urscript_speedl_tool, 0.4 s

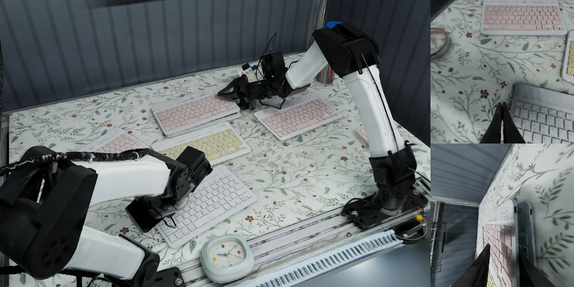R 32 678 999, -91 37 19, 41 89 20, 35. L -162 665 530, -48 77 42, 65 -1 76, 0. Camera 712, 0 66 75, 100 0 0

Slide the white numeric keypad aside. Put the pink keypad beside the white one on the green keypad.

speedl(in_tool([0.033, 0.044, -0.053, -0.18, -0.04, -0.17]), a=5) # right
rq_move(157) # right
speedl(in_tool([0.000, 0.000, 0.000, 0.00, 0.00, 0.00]), a=5) # left
rq_move(255) # left
